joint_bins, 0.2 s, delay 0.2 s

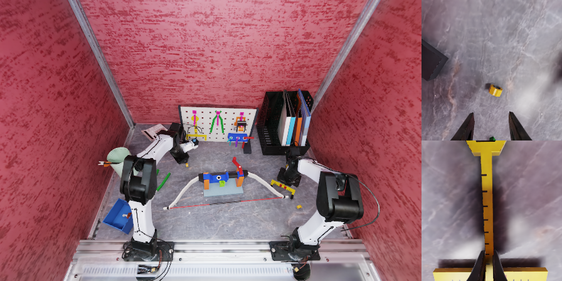R joints -5 99 56 -40 4 25, 309 -347 15, 12 -8 -99, -50 -86 1, 8. L joints -11 115 91 -53 9 43, 418 195 76, 18 -20 -96, -82 -58 -3, 41. Camera -111 64 879, 63 -2 -77, -1 -100 2

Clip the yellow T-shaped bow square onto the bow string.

128 128 128 128 128 128 0 131 132 128 130 134 143 108
